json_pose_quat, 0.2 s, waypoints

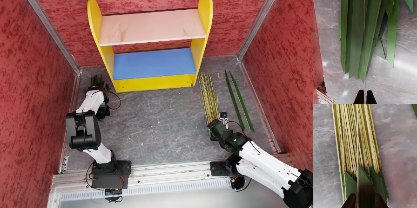R 189 -258 61, 60 -14 -79, -13 -99 8, 21. L 246 403 77, -13 41 -90, 25 -87 -43, 2. Camera -150 47 968, 48 3 -88, 1 -100 -2
{"right": {"position": [0.189, -0.258, 0.061], "rotation": [0.058, 0.944, -0.047, 0.321], "gripper": 0.021}, "left": {"position": [0.246, 0.403, 0.077], "rotation": [0.216, -0.966, -0.139, 0.037], "gripper": 0.002}}

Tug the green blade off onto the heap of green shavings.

{"right": {"position": [0.191, -0.249, 0.063], "rotation": [0.015, 0.959, -0.004, 0.281], "gripper": 0.000}, "left": {"position": [0.257, 0.426, 0.075], "rotation": [0.234, -0.967, -0.101, 0.005], "gripper": 0.000}}
